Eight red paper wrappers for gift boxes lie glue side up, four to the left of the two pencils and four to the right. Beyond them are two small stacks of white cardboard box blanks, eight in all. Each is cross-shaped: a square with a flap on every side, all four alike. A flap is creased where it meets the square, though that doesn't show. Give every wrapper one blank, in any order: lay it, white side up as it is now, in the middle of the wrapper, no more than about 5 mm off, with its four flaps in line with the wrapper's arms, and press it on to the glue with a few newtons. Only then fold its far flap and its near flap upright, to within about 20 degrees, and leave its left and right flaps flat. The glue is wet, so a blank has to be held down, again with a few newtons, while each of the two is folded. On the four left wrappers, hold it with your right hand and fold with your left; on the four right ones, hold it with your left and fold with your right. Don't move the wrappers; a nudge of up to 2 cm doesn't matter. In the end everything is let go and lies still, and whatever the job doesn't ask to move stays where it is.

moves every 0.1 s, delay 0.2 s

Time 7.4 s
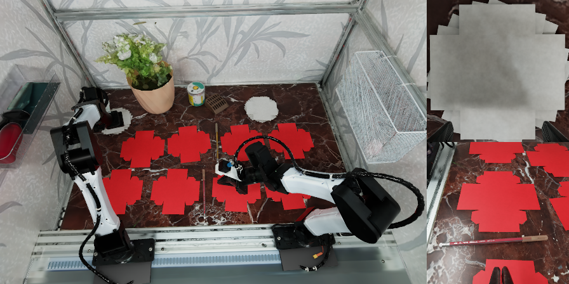C558 R498699335416554505506500600002 L380715411490591539597500526079

L501512499498500500500
L501514498497500499500
L501515498497500499500
L501512498
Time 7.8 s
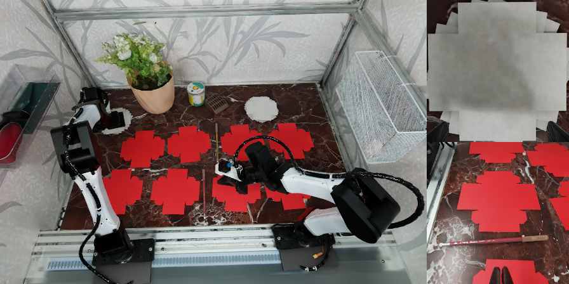C558 R498699335416554505505500600002 L380716411490592539597500526086

L501508498
L501505499
L501506498
L501506498
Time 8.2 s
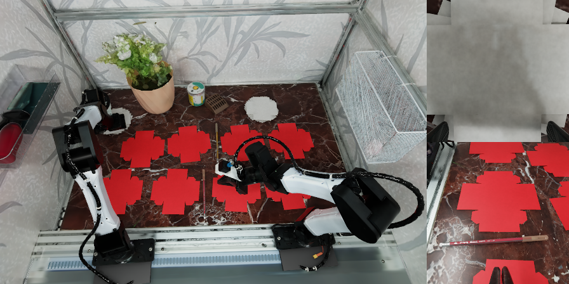C558 R498699335416554505505500600002 L381719410490592537597500526086

L501506498
L501506498
L501506498
L501506498
L501506497
L501504498
L501503499
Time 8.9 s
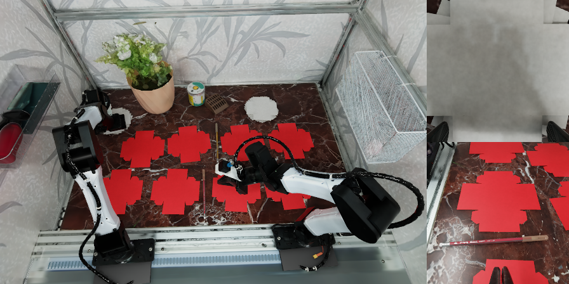C558 R498699335416554505505500600002 L381720410490592537597500526086

hold
hold
L501501500499500500490
L501501500499500500490
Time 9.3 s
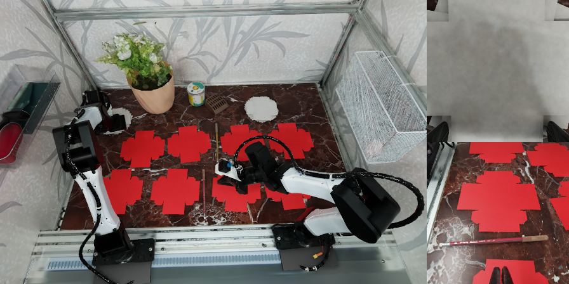C558 R498699335416554505505500600002 L381720410490592537597500526086

L501501499499500500493
hold
hold
hold
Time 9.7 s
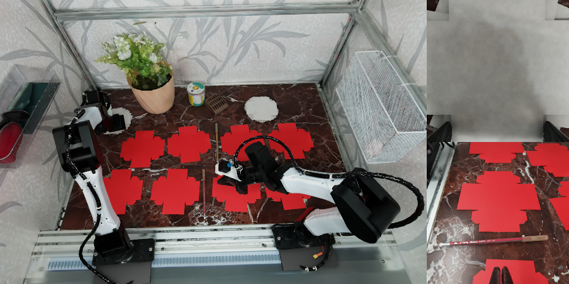C558 R498699335416554505505500600002 L381720410490592537597500526079

L500501499499500500507
hold
L500496499
L500491499
L500481499
L500470500
L501461500502500501500
L503453499504500501500
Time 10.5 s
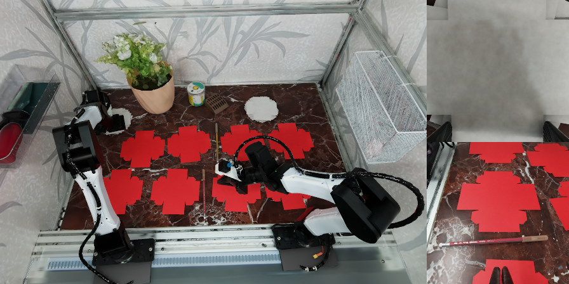C558 R498699335416554505505500600002 L381720409491593534597500526079

L511455488505501501500
L518450481506502502500
L530453470507503502500
L537459464508504502500
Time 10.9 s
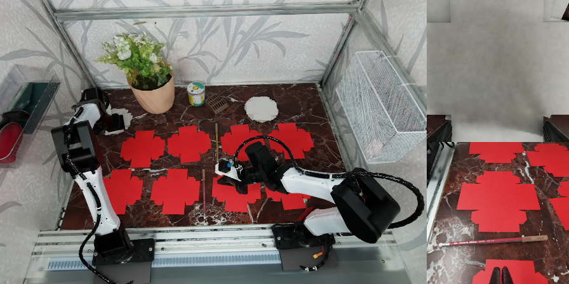C558 R498699335416554505506500600002 L382717405492595530597500525079

L545468456508505502500
L547473452508504502500
L551474450509504502500
L552473448511504502500
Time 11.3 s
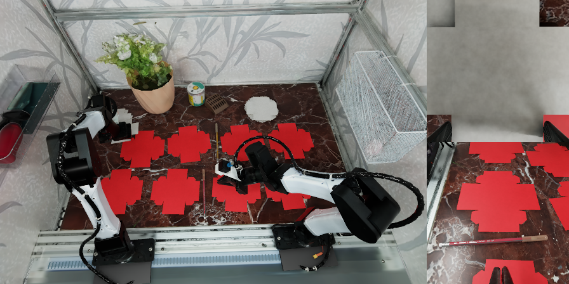C558 R498699335416554505506500600002 L396712389495596528598499518079

L554475445511503502500
L555477442510502501500
L555480442509502501500
L554484441508501500500
